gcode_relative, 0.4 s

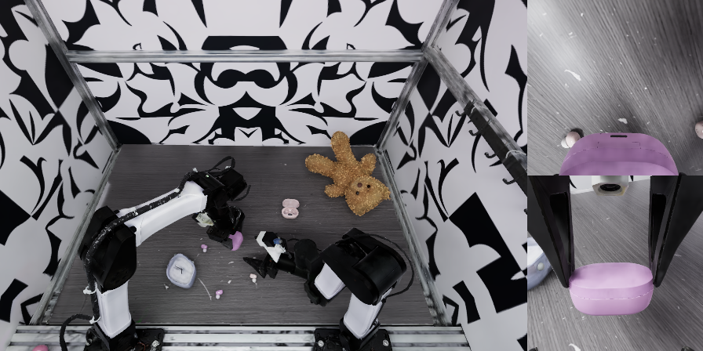R 236 -35 88, 42 88 -21, 90 -43 -2, 73. L 265 24 103, -11 -22 -97, 90 -43 -1, 59. Camera -116 -61 891, 62 -1 -78, 0 -100 1

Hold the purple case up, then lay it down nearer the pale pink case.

T1 G91 G1 X11.8 Y22.5 Z-2.2 A-1.8 B0.9 C0.6 S73.7
T2 G91 G1 X-0.2 Y-0.1 Z-1.2 A0.1 B0.2 C0.1 S53.5
